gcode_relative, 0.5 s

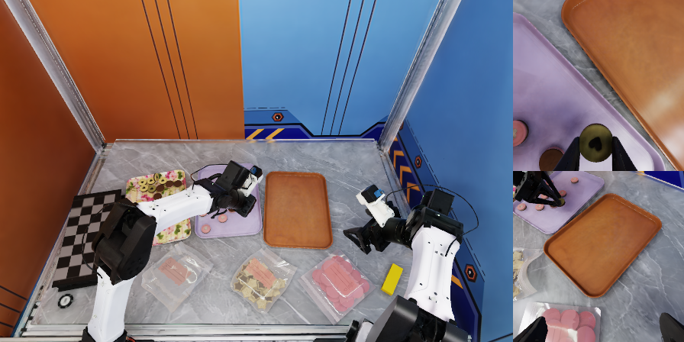R 271 -331 192, 57 51 -64, 66 -76 -1, 93. L 424 -33 66, 44 -37 -82, -65 -76 -1, 27. Camera -128 -62 881, 64 0 -77, 0 -100 -1

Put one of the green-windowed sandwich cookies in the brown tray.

T1 G91 G1 X0.0 Y0.0 Z0.0 A0.0 B0.0 C0.0 S93.3
T2 G91 G1 X-23.9 Y-70.5 Z-32.1 A0.2 B0.2 C-7.2 S26.4
